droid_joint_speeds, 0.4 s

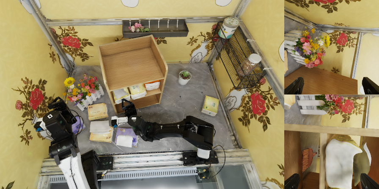R joints 70 108 58 36 43 -82, 287 120 188, 89 42 -17, 15 9 98, 88. L joints 22 34 53 -39 0 -90, 225 400 333, 86 37 -36, 33 14 93, 88. Camera -107 47 977, 51 -3 -86, -5 -100 0

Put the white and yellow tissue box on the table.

[-0.20, 0.26, 0.28, -0.04, -0.17, -0.01, 0.00, 0.00, 0.00, 0.00, 0.00, 0.00, 0.00, 0.00]
